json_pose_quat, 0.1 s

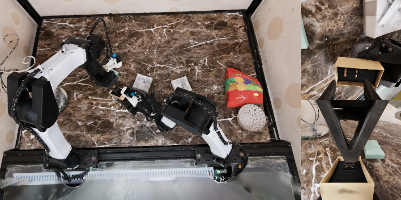R 270 99 36, 52 82 -23, 84 -54 0, 46. L 298 139 77, -26 -34 -91, -44 -79 42, 42. Camera 4 -27 811, 30 0 -95, -3 -100 -1
{"right": {"position": [0.270, 0.099, 0.036], "rotation": [0.298, -0.690, -0.376, -0.543], "gripper": 0.046}, "left": {"position": [0.298, 0.139, 0.077], "rotation": [0.201, 0.944, -0.250, -0.083], "gripper": 0.042}}

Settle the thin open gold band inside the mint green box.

{"right": {"gripper": 0.044}, "left": {"position": [0.292, 0.129, 0.081], "rotation": [0.232, 0.929, -0.279, -0.075], "gripper": 0.036}}
